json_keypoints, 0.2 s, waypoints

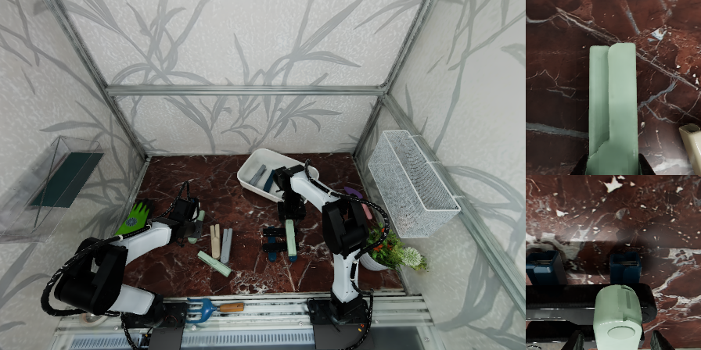R 296 -160 91, -21 -1 -98, 0 -100 1, 44. L 305 223 37, 45 -4 -89, -12 -99 -1, 31. Camera -108 -38 891, 63 -2 -78, -2 -100 1
{"right": {"points": [321.1, -158.9, 207.8, 295.6, -128.2, 90.2, 295.6, -192.1, 90.9]}, "left": {"points": [250.8, 228.3, 144.0, 301.6, 198.0, 36.6, 307.9, 248.2, 37.4]}}

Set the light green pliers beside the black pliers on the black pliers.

{"right": {"points": [298.7, -190.4, 270.5, 286.4, -159.3, 150.9, 285.5, -223.1, 151.4]}, "left": {"points": [246.4, 209.0, 230.4, 301.9, 193.1, 124.7, 304.1, 213.0, 124.8]}}
